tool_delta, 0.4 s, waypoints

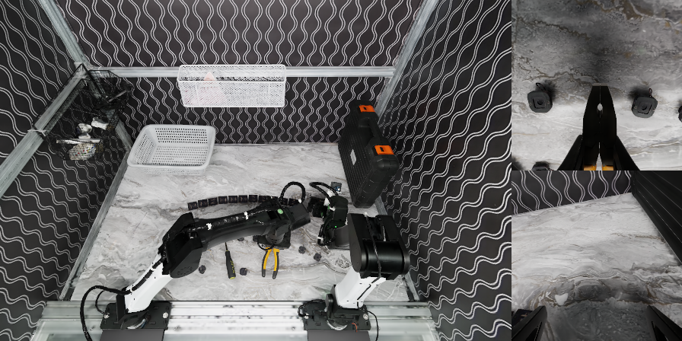R 264 819 517, 4 45 89, 98 14 -12, 93. L 60 821 341, 2 99 15, 99 0 -16, 26. Camera 879, 0 78 63, 100 0 0

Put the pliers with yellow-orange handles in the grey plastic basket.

R500500500 L611376423474517463484
